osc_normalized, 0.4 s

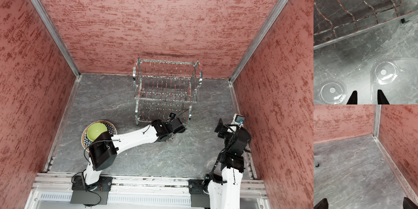R 282 -395 214, 90 -25 -36, -27 -96 -1, 87. L 254 -87 97, 33 -19 -92, -35 -93 6, 23. Camera -81 -11 991, 51 -1 -86, 3 -100 3

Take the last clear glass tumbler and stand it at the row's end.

[0.000, 0.000, 0.000, 0.000, 0.000, 0.000, -0.85, -0.196, 0.187, 0.345, -0.064, -0.037, 0.015, 0.28]
